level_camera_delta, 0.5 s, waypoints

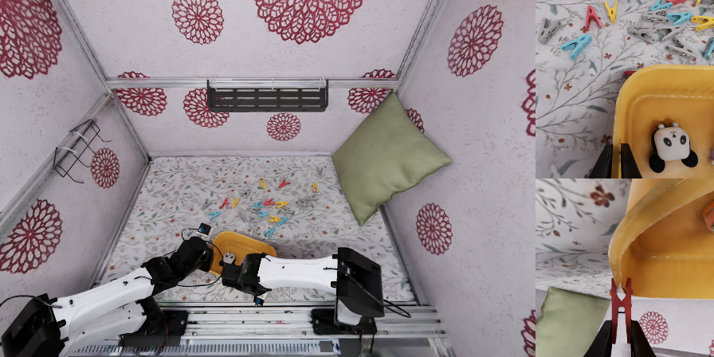R 17 774 293, 26 74 62, -93 2 36, 15. L -216 813 346, 23 72 65, 94 0 -33, 7. Camera 883, 0 77 64, 100 0 0

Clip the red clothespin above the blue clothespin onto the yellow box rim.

R500504500500500500495 L500500500500500500495
